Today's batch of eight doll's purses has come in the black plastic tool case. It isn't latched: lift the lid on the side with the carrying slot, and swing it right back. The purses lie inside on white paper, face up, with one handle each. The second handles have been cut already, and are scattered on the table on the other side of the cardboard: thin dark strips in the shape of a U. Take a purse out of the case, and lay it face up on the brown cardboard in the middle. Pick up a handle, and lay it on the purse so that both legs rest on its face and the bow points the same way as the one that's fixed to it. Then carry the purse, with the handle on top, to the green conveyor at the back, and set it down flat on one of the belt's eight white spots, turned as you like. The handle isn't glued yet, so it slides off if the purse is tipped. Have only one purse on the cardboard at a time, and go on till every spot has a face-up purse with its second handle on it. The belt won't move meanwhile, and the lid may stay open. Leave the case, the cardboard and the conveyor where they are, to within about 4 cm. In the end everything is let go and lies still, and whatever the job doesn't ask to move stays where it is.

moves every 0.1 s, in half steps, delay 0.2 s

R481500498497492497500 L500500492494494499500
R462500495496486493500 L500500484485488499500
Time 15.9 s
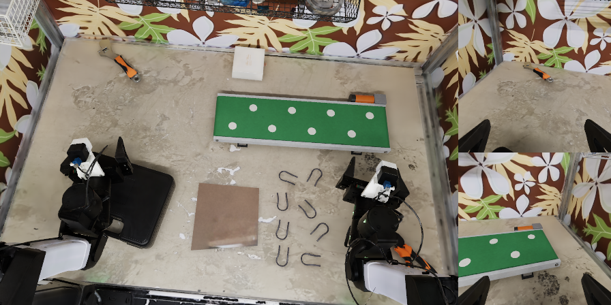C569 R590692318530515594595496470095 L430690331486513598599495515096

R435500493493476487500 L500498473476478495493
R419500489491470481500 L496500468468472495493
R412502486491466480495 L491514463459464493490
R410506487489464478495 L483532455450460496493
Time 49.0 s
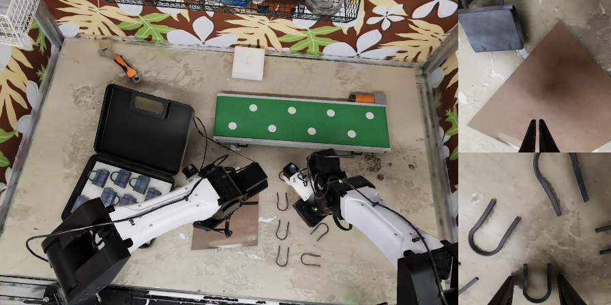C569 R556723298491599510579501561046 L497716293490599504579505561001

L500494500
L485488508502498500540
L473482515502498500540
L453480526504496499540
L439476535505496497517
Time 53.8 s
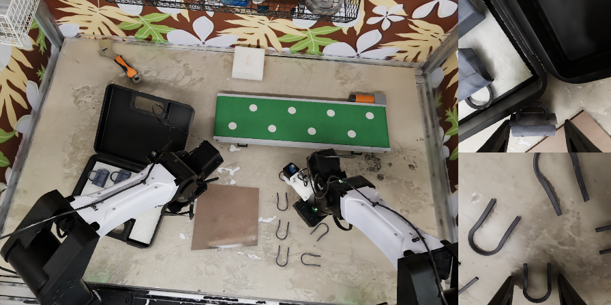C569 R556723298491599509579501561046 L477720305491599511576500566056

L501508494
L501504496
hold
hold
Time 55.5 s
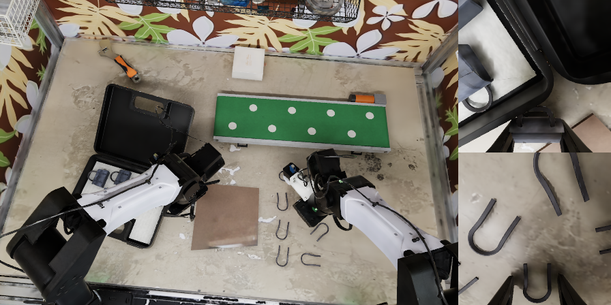C569 R556723298491599509579501561046 L477722303488599508577504564044

L512464516521516511490
L514464523525518510490
L521464528531524511490
L527466528536532512490
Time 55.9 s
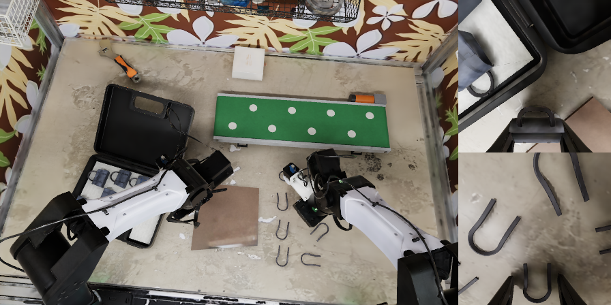C569 R556723298491599509579501561046 L479720302484598512581506559044

L534466529540538511490
L534466531544538510490
L532468529546538510490
L534466529547538509490
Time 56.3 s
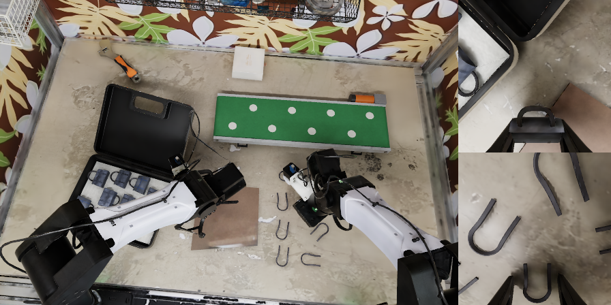C569 R556723298491599509579501561046 L483719302481594527589505545044

L539462532548540505490
L541458533548540503490
L543456533549540500490
L547454532551540498490
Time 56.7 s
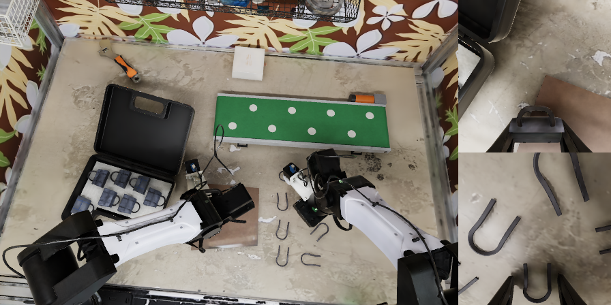C569 R556723298491599509579501561046 L488719302483587546596505526044

L551452531552540494490
L553448530553538489490
L555442532554538487490
L559438531553538483490
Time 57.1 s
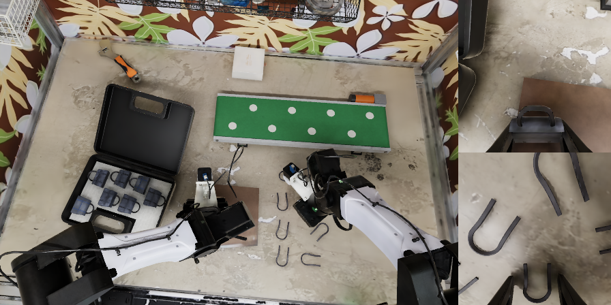C569 R556723298491599509579501561046 L492719303493578562600505505044

L562434528554538479490
L564430526554538477490
L561428524553538473490
L559424523553536471490
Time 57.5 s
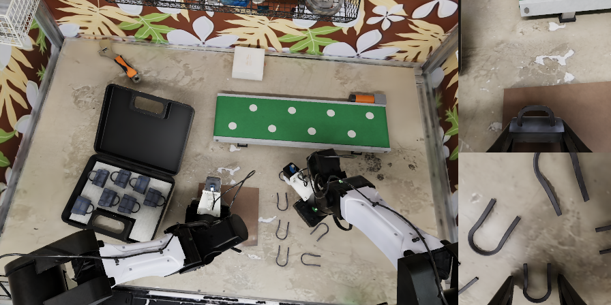C569 R556723298491599509579501561046 L496718303509566575599505484044

L548446519543526473490
L539468517532518478490
L530484513522512482490
L523488511515508484490
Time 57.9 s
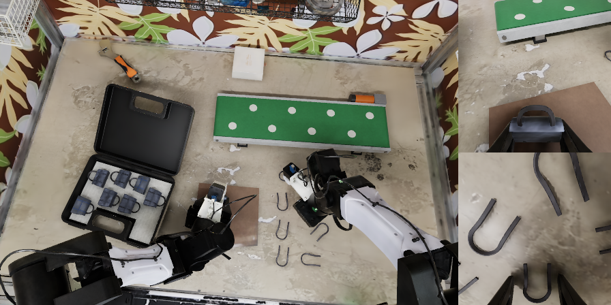C569 R556723298491599509579501561046 L500716304526551582595504468044

L519484510511504485490
L514484509507502486490
L510488508505500488490
L506490509506498490490
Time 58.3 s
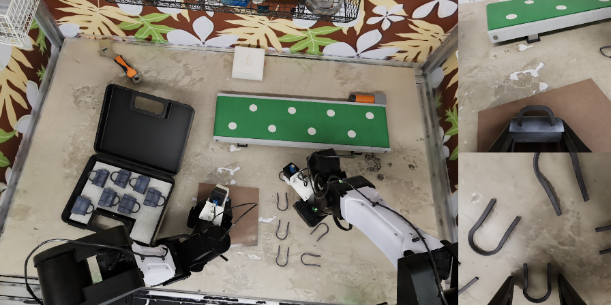C569 R556723298491599509579501561046 L502719305530547583593504464044

L506494507504498493490
L506494507504498493490
L503496505503500495490
L503496505503500495490
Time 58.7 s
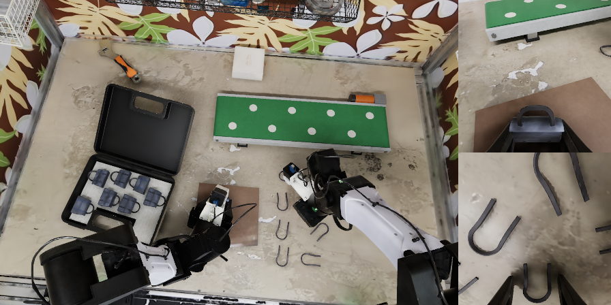C569 R556723298491599509579501561046 L502720305530547583593504464044

L501496506
L501496506
L501496504
L503496503
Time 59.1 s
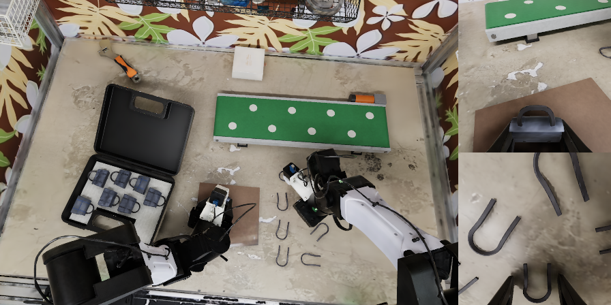C569 R556723298491599509579501561046 L502720305531546583593503464044

L503496503
L503496503
L502496501
L502496501
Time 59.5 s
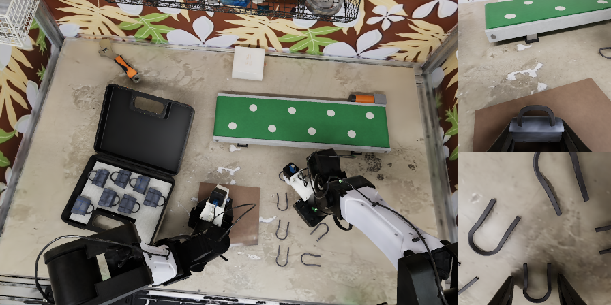C569 R556723298491599509579501561046 L502720305531546583593503464044

L502496501
L502496501
L502496501
hold
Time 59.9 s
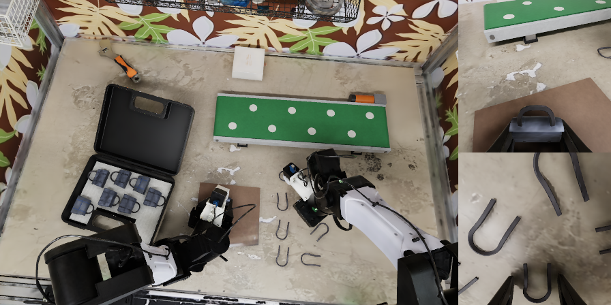C569 R556723298491599509579501561046 L502720305532545583593503463044

hold
L500498502501498498508
hold
L500498502501498498514
L500498500500498500505
L500498500500498500521
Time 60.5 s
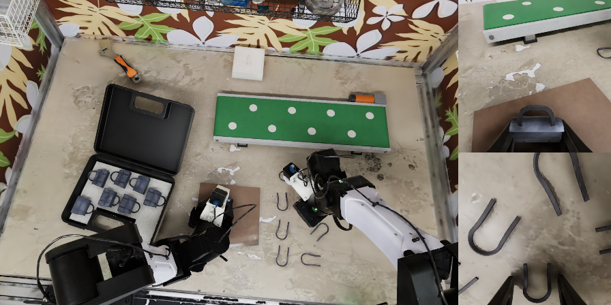C569 R556723298491599509579501561046 L503720305532545583593502463047

L498498500500498500517
L493508498491498506515
L488516493482500512500
L487522487475500516500
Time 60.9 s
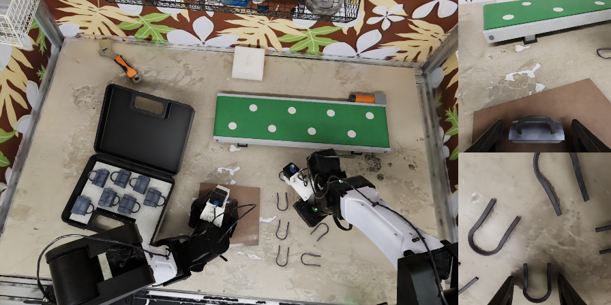C569 R556723298491599509579501561046 L503721305532545583593502463071

L486526485470502520500
L486524483460502522500
L483522479450502524500
L482518478444502526500
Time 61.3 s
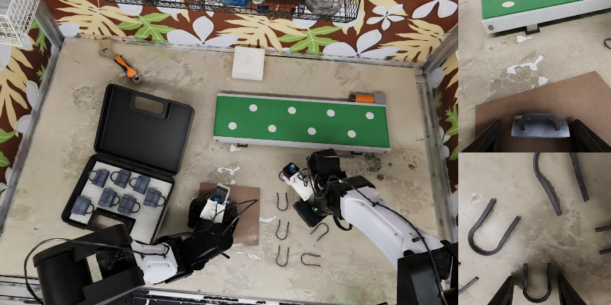C569 R556723298491599509579501561046 L502722304528554579593504464074

L482514476443502526500
L481510474443502526500
L481506472442502524500
L481502472442502524500
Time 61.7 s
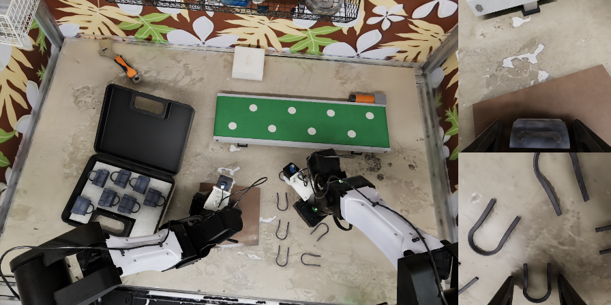C569 R556723298491599509579501561046 L502722304523572565593504463074

L481500472442500524500
L480502470442500524500
L476510467441500527500
L470516462439500529500
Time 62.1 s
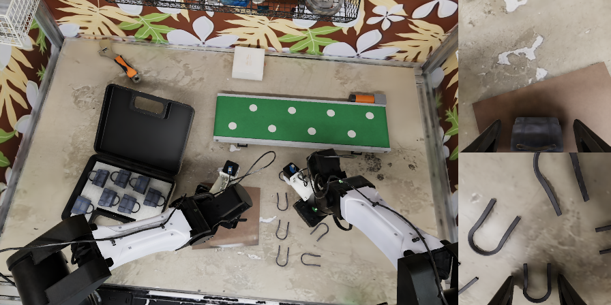C569 R556723298491599509579501561046 L503719304516587547593503462074

L471512464439500527500
L475506463441502527500
L475502463441502527500
L475500463439502527500
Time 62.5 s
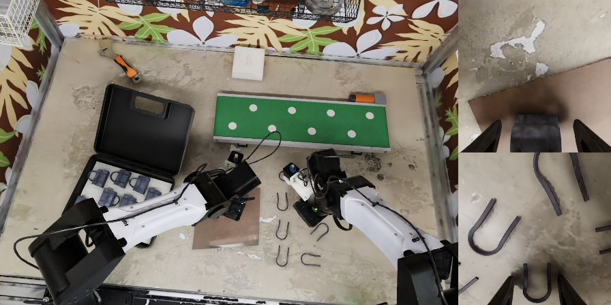C569 R556723298491599509579501561046 L503720304507597524593503463074

L472500461439502527500
L468498460437502528500
L467494457437504530500
L469492458439504527500
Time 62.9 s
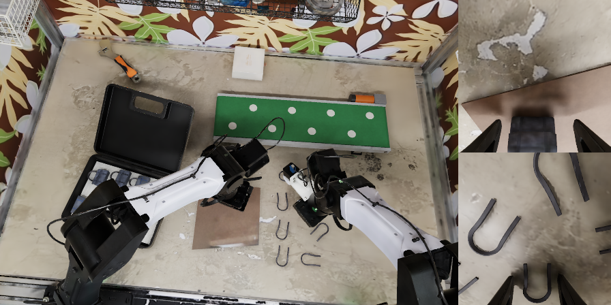C569 R556723298491599509579501561046 L504720305498600501593502463074

L472488460441502527500
L473490463452502522493
L476490467463500517493
L476490471470500513493
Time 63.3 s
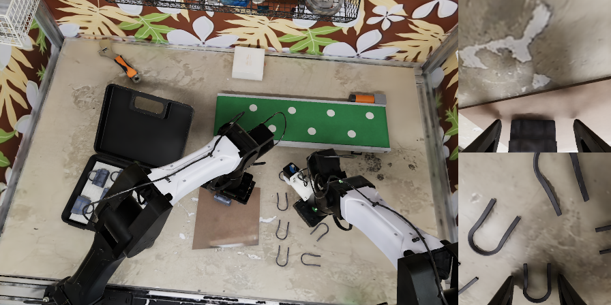C569 R556723298491599509579501561046 L504722305490597480592502462072

L484490477478500510500
L490492486481500509500
L488494484481500509500
L485492481483500508500
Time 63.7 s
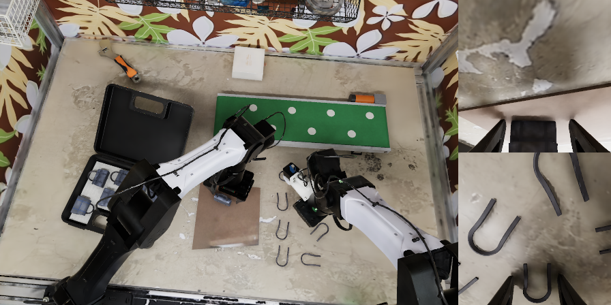C569 R556723298491599509579501561046 L504722305486595472592502462065

L480492478483500508500
L480490476485500508500
L482490478487498507500
L485490479487498507500
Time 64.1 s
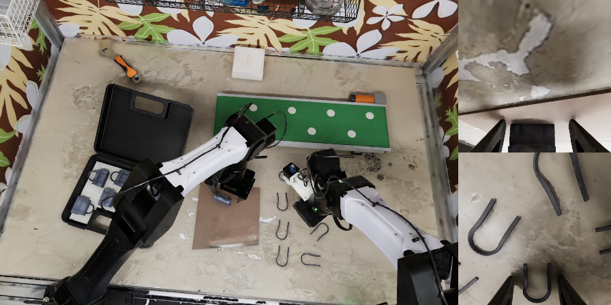C569 R556723298491599509579501561046 L504722305486595471592502461065

L485492481487498507500
L488494486491500504500
L492496492495500503500
L495498495
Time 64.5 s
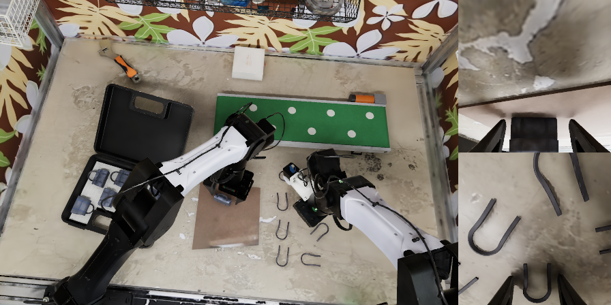C569 R556723298491599509579501561046 L503721304484593467592502462065

hold
hold
hold
hold
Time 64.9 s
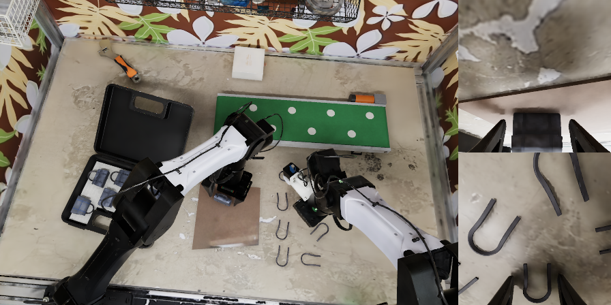C569 R556723298491599509579501561046 L502721303483592465592502462065

L500500500500500500493
L500500500500500500493
L500500500500500500486
L500500500500500500488
L500500500500500500494
hold
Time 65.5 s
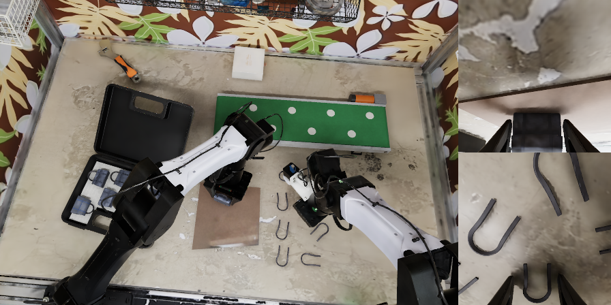C569 R556723298491599509579501561046 L502721303483592465592502462050

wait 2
L500500500500500500493
L500500500500500500493
L500500500500500500491
L500500500500500500493
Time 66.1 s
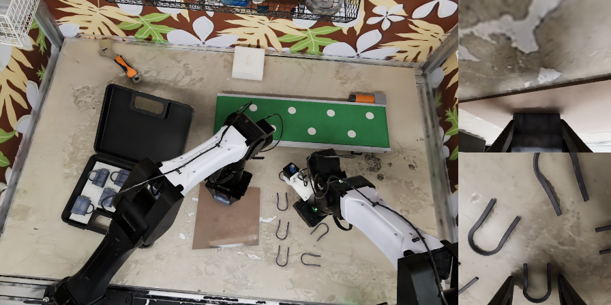C569 R556723298491599509579501561046 L502721303483592465592502462044

L506486509513500495493
L512472516524498490490
L514472517532498486490
L518470524537496483490
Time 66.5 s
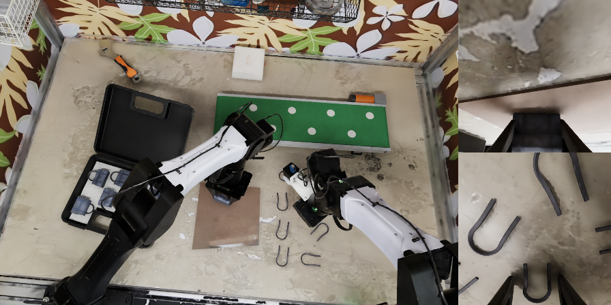C569 R556723298491599509579501561046 L502721303483592465592502462044

L525470527540496480490
L531472527540496480490
L531474525548496478490
L531474525554496477490
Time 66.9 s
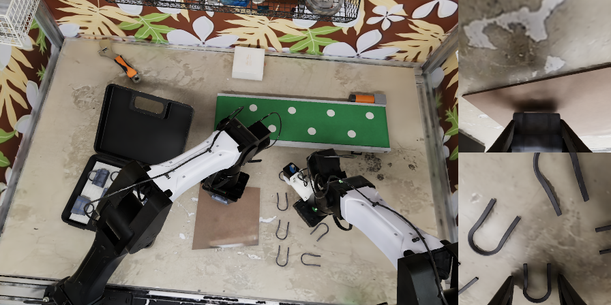C569 R556723298491599509579501561046 L501719303488596475593502463044

L531472525559494473490
L539466532565494470490
L540466538566492468490
L542466539568492467490
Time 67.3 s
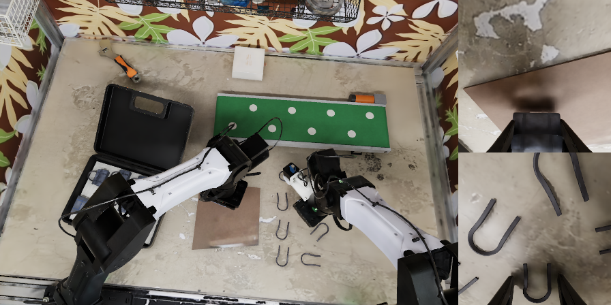C569 R556723298491599509579501561046 L501719301493600493593504463044

L543466541568492467490
L543462541568492467490
L543458541568490465490
L543452541569490463490
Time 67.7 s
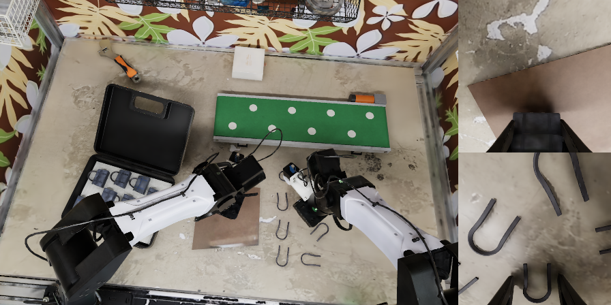C569 R556723298491599509579501561046 L501719301501598518593505463044

L543448541569490463490
L544444539571490460490
L544440539570490458490
L544436537570490458490
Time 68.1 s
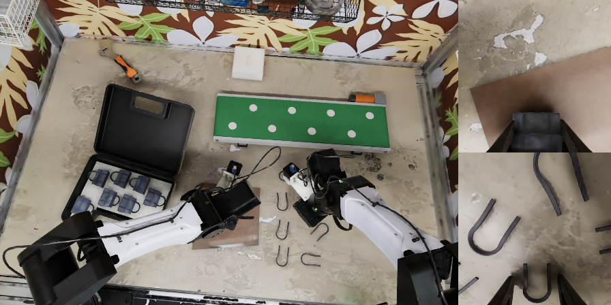C569 R556723298491599509579501561046 L502720301509591541593507464044

L544430537570488456490
L543426535572488456490
L541426531570490456490
L535428526568492457490
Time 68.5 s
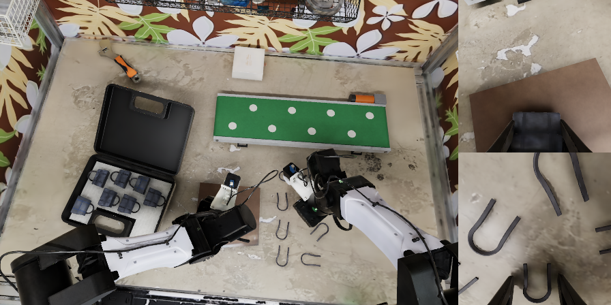C569 R556723298491599509579501561046 L504720301517576563594507466044

L530450524555492464490
L523470519542492469490
L520478516531494474490
L520468514523494476490
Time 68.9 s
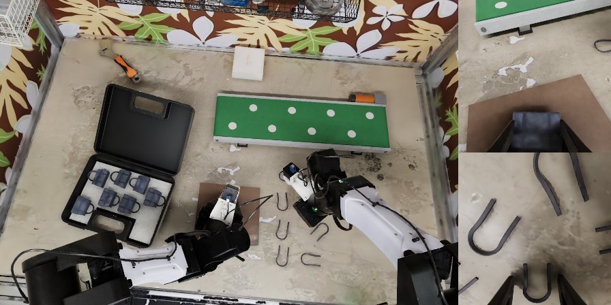C569 R556723298491599509579501561046 L506719302524557579594506467044

L517468512518494479490
L514474509514496482490
L510484506511496487490
L507490504510496489490
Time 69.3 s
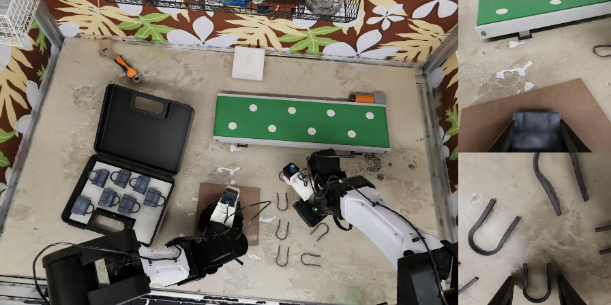C569 R556723298491599509579501561046 L507720303526551582594505468044

L507486504508496490490
L507490502508496490490
L504496501506498492490
L504496501506498492490
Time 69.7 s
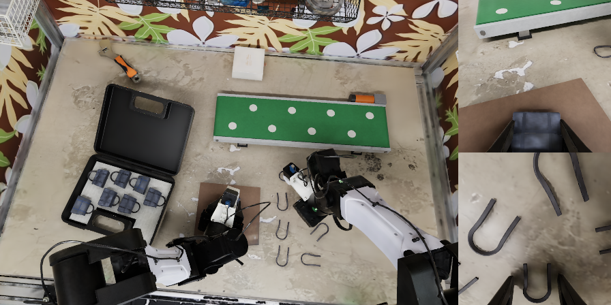C569 R556723298491599509579501561046 L507721303526549583595504468044

L504496501505498495490
L502496500505498495490
L502496500
L502496500
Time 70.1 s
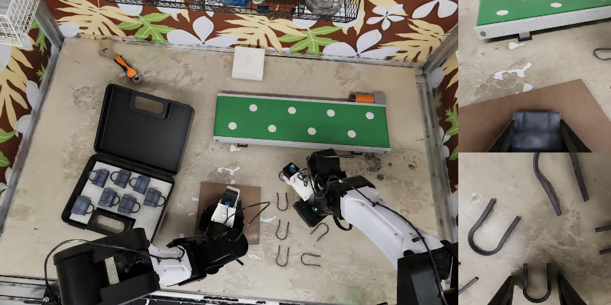C569 R556723298491599509579501561046 L508721304526548584595503469044

L502496500
L501496498
L501496498
L500496498
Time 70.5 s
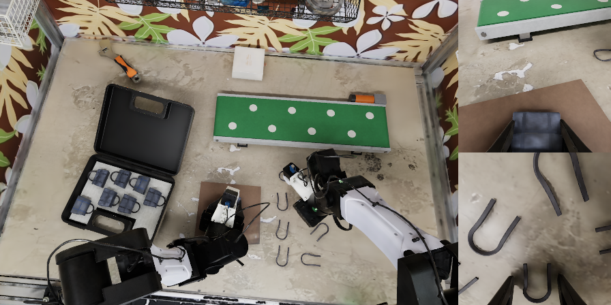C569 R556723298491599509579501561046 L508721304526547584595503469044

L502496500
L500496502
L502496501
L502496501
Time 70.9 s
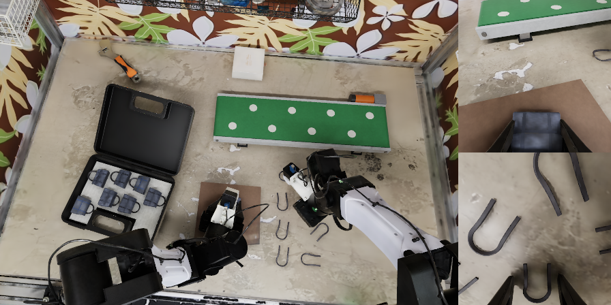C569 R556723298491599509579501561046 L508721304526546585595502469044

L500496502
L502496501500500500525
L502496501500500500525
L500496502500500500517
L502494501
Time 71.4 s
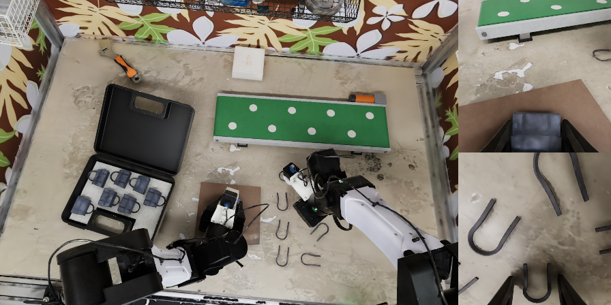C569 R556723298491599509579501561046 L508721304526546585595502469067

L502476501
L500458502
L494436501496492499500
L488420503493486498500
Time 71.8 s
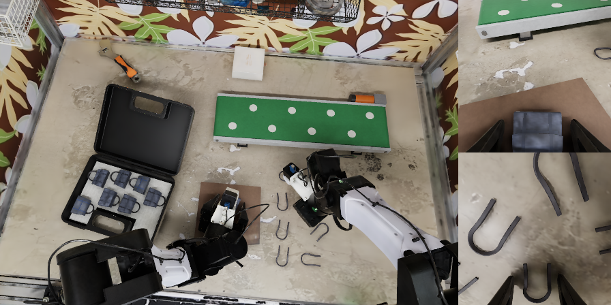C569 R556723298491599509579501561046 L507721303526547584595504469068

L472440505485472499500
L455470503476462504500
L438500500471454509493
L426510499467452510493
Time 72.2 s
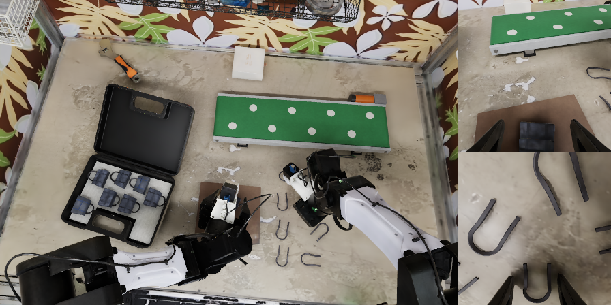C569 R556723298491599509579501561046 L507710304522549584597500475068

R500500500500500500493 L421506498469450508489
R500500500500500500493 L419500499470448503493
R500500500500500500486 L423498498469446501500
R500500500500500500486 L427498495467448498500
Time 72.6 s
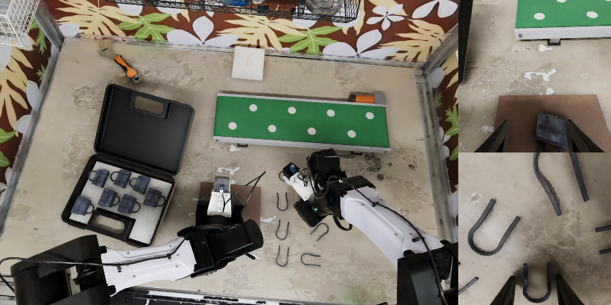C569 R556723298491599509579501561041 L500710304503561579600502495057

R500500500500500500486 L426500493467448498500
R500500500500500500489 L425506489467448498500
R500482500500500500486 L427508487466450496500
R500466500500500500493 L429510486466450494500
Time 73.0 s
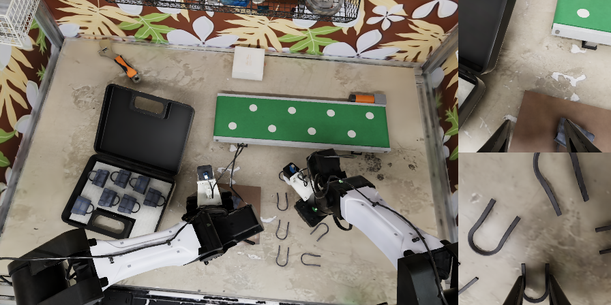C569 R556723298491599509579501561026 L492709305487571569598500519055

R484450500502510501493 L431510486466450494500
R466438502505520503493 L435508485465450492500
R445448501507534502490 L439506484467450490500
R428464499507542502490 L438506482468450487500
